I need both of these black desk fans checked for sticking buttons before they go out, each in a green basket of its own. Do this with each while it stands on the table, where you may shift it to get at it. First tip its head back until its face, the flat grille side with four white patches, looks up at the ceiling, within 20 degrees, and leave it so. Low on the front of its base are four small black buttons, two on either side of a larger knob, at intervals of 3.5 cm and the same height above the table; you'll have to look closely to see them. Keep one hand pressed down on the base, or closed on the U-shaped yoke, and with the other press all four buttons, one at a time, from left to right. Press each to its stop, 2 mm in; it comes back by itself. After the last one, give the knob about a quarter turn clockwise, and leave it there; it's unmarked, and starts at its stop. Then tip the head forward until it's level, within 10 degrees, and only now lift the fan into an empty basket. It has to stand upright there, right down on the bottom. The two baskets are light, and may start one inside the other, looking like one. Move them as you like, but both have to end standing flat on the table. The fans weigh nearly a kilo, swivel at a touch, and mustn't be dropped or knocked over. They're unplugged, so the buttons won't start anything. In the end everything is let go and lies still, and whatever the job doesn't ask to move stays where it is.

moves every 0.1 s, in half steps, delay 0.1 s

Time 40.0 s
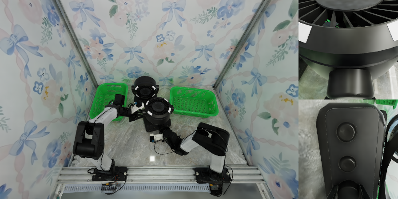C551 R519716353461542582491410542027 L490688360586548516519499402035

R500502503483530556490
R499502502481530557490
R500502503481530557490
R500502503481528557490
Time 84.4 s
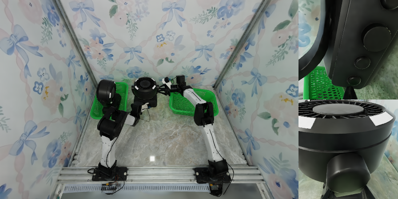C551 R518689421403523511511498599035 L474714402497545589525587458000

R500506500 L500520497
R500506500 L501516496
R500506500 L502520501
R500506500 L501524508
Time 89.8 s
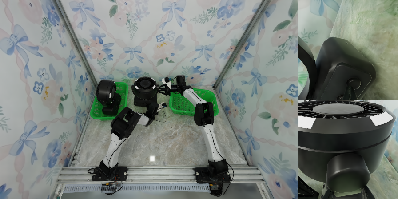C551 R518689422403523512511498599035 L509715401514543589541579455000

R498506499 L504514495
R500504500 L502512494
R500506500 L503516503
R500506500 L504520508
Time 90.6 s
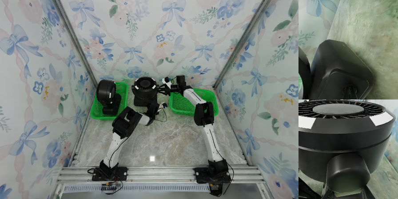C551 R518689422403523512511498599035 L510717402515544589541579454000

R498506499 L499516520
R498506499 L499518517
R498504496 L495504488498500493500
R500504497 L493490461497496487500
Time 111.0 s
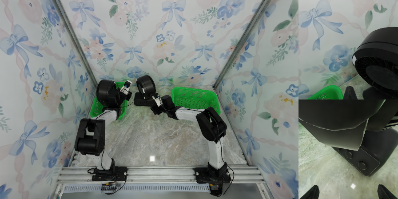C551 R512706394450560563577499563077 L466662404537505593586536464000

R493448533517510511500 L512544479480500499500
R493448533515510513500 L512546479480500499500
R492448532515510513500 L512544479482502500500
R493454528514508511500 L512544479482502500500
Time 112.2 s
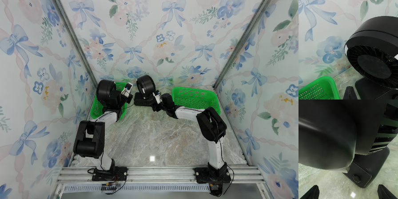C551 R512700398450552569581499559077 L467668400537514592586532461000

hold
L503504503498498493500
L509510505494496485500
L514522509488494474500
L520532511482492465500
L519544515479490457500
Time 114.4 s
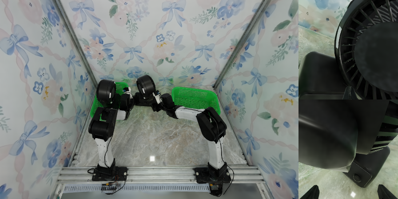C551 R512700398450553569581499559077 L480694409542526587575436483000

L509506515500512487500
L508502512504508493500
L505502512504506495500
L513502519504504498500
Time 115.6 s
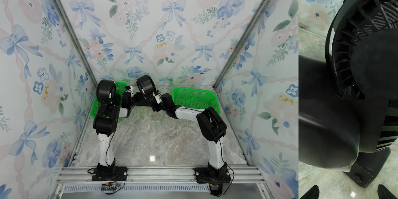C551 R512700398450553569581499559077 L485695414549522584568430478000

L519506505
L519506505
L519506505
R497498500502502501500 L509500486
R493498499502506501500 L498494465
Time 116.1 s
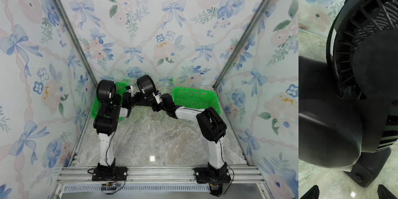C551 R511700398450553569581499559077 L485696415549522585568430478000

R488498498503512503500 L490488437502498501500
R487500500505516504500 L482480415502494501500
R493498502505514504500 L477460440506492499500
R498500509505516504500 L470450455511488499500
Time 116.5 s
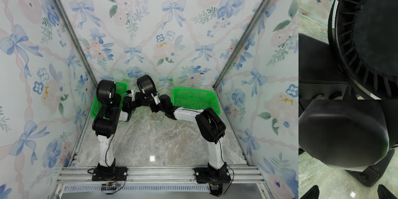C551 R509700396452552571582498557077 L486699405550525583568430480000

R502504510503516505500 L466462459510484498500
R501504508503516505500 L464484449504482498500
R499506507503512505500 L466486454503484500500
R499510507503510503500 L469478469506486499500
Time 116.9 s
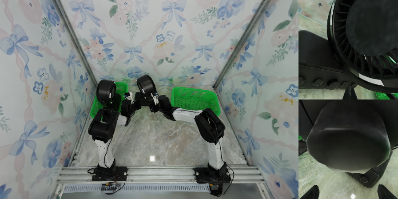C551 R508699396455550574585498552077 L485697398547523585569430481000

R501512508503510503500 L466476475506488499500
R502514507502510501500 L468478479506488499500
R501516506500508503500 L468484479506490499500
R501518506500508503500 L468488479504490498500
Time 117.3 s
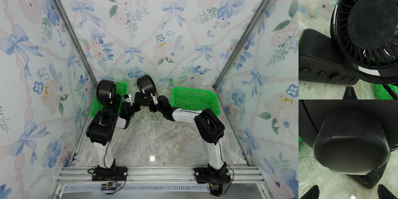C551 R508698396457549576587498550077 L483696394545522587569430482000

R501518506500508503500 L470488480503490500500
R501518506500506503500 L468486479503490500500
R499520504 L470482483506490499500
R500518503 L472482487506492499500
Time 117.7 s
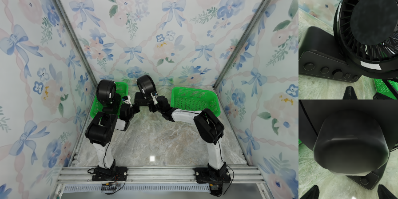C551 R507698397458548577588499548077 L482697392543522587570430484000

R500518503 L475484492503492500500
R500520503 L475484495503492500500
R500518503 L475486495503492500500
R502518501 L477486494503494500500
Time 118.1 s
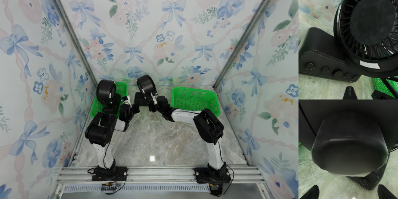C551 R507698397458548578588499547077 L481696391543522588570430483000

R500510500 L481488495
L487492497
L487500500
L492504501
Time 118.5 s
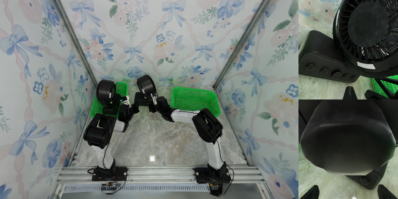C551 R507700397459548578588500547077 L480694390542520589569430483000

L496504499
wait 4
R497494513500502497500
R492488525
R486478535
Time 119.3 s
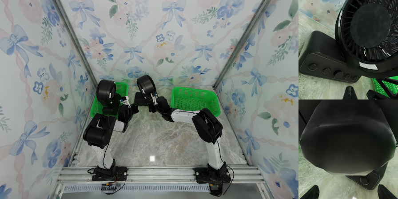C551 R507700398459548578588499547077 L479695390541521589570430484000

R487468541
R496476530
R503488518
R508502506497500495487
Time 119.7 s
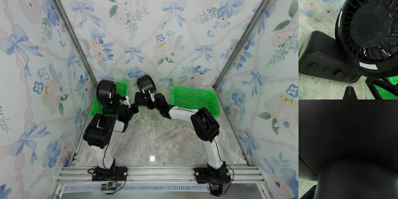C551 R503696402459546579589500547077 L479695390541520589570430484000

R508504506497500495487
R506498505498500496493
R506496508
R505494507
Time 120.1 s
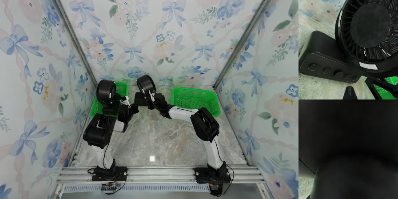C551 R504697402460548578589499547064 L479695390541520589570430484000

R504494508
R505498507500500500489
R503500503500500500489
R502500501500500500494
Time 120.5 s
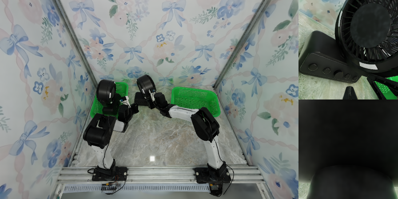C551 R504696403460548578589499546057 L479695390541520589570430484000

hold
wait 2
R495494503500500500492
R491490511500500500493
R489486517
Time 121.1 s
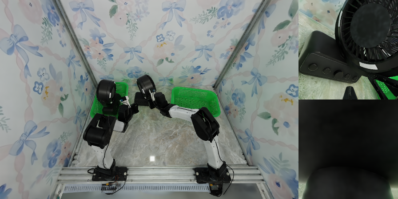C551 R504696403460548578589498546048 L479695390541520589570430484000

R489484520
R494488513
R495488512
R495490506
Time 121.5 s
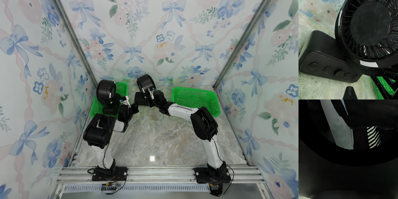C551 R504695405462550578589498545047 L479695390541520589570430484000

R495492506
R495490506503500503460
R495490506503500503460
R492492504502498504467
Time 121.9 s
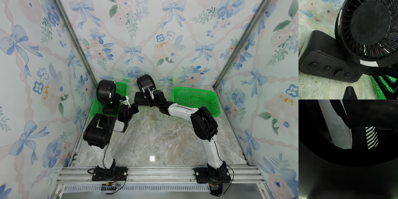C551 R504695406462550578589497545035 L479695390541520589570430484000

R493492502502498504467
R493492502502498504467
R494484501506498505490
R497478497511498509490
R497468497515498510490
R497458497521498512490
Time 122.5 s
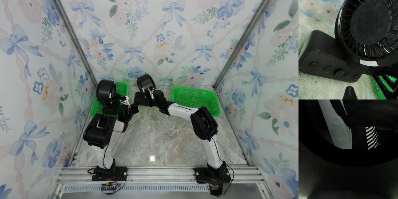C551 R504695406462550578589497545035 L479695390541520589570430484000

R497442497523500513490
R498426499524500518490
R498406499526502519490
R501390498529502519490
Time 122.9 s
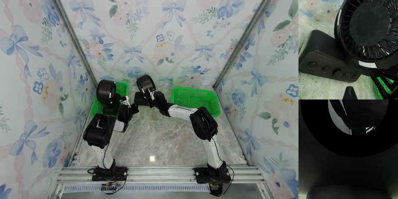C551 R503696405460546579589497546035 L479695390541520589570430484000

R501366498527502517490
R503342500529502519490
R503342500527502517490
R501344498527502517490
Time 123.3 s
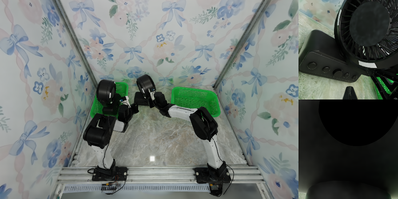C551 R503696405459545579588498547035 L479695390541520589570430484000

R503344500529502519490
R503346503530504517490
R505346504530504517490
R505346504530504517490
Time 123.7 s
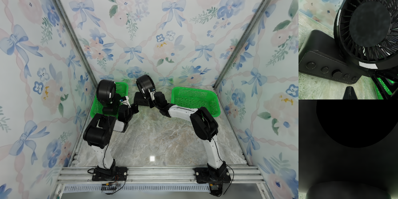C551 R503695405459546579588498547035 L479695390541520589570430484000

R505348507530504517490
R504352508530504520490
R505330509530504520490
R503340513531504523490
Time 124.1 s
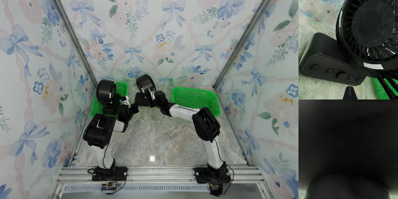C551 R505692404460547578588496548035 L479695390541520589570430484000

R497354516529504524490
R493332521532502527490
R489338522532502527490
R488338521533502530490
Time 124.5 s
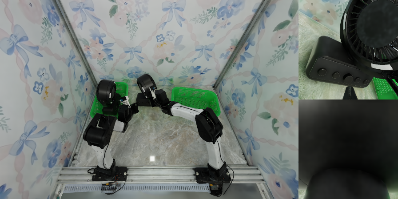C551 R506689402462550578588493547035 L479695390541520589570430484000

R485340521536502532490
R485344524536502532490
R485348524536502532490
R485350524536502532490
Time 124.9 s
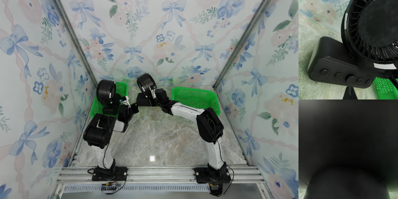C551 R507688402462550578588493547035 L479695390541520589570430484000

R485356521534502531490
R512346523537502528490
R541350523538502523490
R570366519536502519490
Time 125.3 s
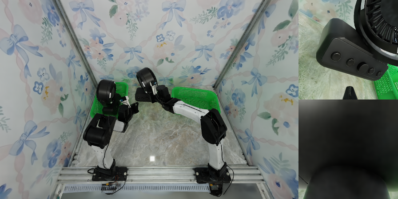C551 R507673403459541581588495547035 L479695390541520589570430484000

R593390517533500514490
R596426509525500510490
R584462502518498507490
R557490497512492505490
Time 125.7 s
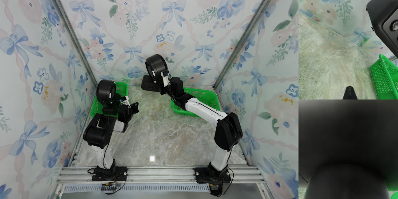C551 R524651405462527589591495541035 L479695390541520589570430484000

R545508493509488502490
R540510489506486502490
R537506486506486502490
R544498487507486504490
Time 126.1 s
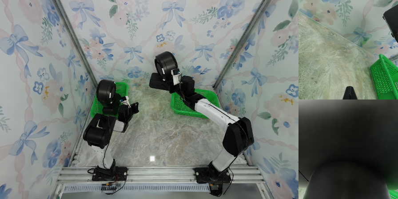C551 R537647403464526590592494538035 L479695390541520589570430484000

R556494489509490505490
R559500492507492504490
R562510491505492504490
R562520494502492501490
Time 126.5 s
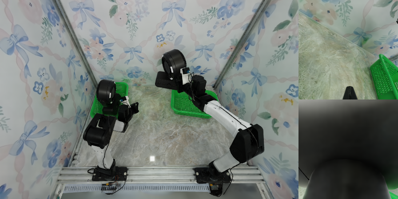C551 R549641400465522591593495537035 L479695390541520589570430484000

R550530492499488502490
R550540492497488500490
R550544492494486501490
R548546493494486501490
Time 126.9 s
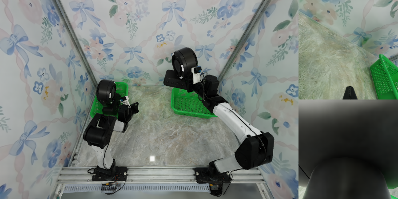C551 R564638398468521592594495534035 L479695390541520589570430484000

R550548492494486501490
R553550492494486501490
R548552493494484501490
R548558493493484499490
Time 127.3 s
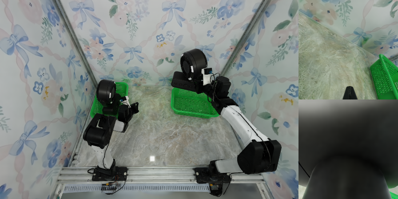C551 R577639395470522593595496531035 L479695390541520589570430484000

R548564493490484500490
R541568495490482500490
R534574497487482500490
R523578498487480500490
